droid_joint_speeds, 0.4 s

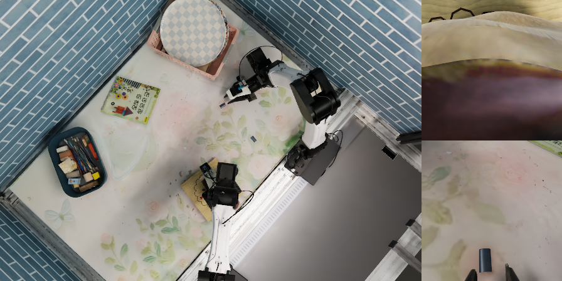R joints -21 112 53 -22 -61 -83, 353 -286 39, 39 78 -49, 90 -42 5, 24. L joints -60 106 78 -62 -2 -40, 171 13 77, 2 2 -100, -34 -94 -3, 74. Camera 239 -26 1283, 6 -7 -100, -80 -60 0

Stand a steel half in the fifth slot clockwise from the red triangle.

[0.15, 0.20, 0.09, 0.00, -0.01, -0.03, 0.75, -0.01, -0.10, 0.02, -0.02, 0.00, 0.00, 0.64]
